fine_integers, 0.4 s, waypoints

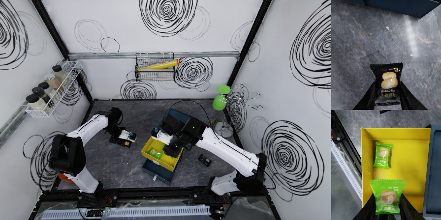R 151 -69 251, 15 30 -94, 88 -47 -1, 38. L 278 192 106, -7 -27 -96, -96 27 -1, 41. Camera -158 -36 884, 67 -3 -74, -3 -100 1
15099,-6899,25060,-25144,-15025,-4263,3816,27757,19214,10613,17524,-23180,2599,4075

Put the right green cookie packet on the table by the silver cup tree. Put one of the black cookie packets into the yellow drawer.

14847,-7798,26297,-25358,-14697,-4503,3668,26764,19442,12013,17455,-23195,2364,3826
